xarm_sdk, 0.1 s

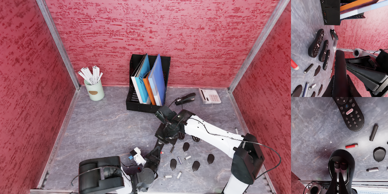R 253 -12 135, 5 28 -96, -48 -83 -27, 3. L 210 6 123, 90 -43 -10, 10 -2 99, 20. Camera -111 81 910, 65 -1 -76, -1 -100 1
right.set_servo_cartesian([253.2, -12.0, 134.7, -164.4, 5.2, -28.6])
right.set_gripper_position(23)
left.set_servo_cartesian([209.8, 6.3, 123.0, 95.6, 1.7, 64.7])
left.set_gripper_position(177)

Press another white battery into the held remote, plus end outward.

right.set_servo_cartesian([243.8, -16.9, 118.4, -168.2, 6.9, -27.9])
right.set_gripper_position(25)
left.set_servo_cartesian([205.5, 2.9, 109.8, 97.6, -0.1, 62.3])
left.set_gripper_position(0)
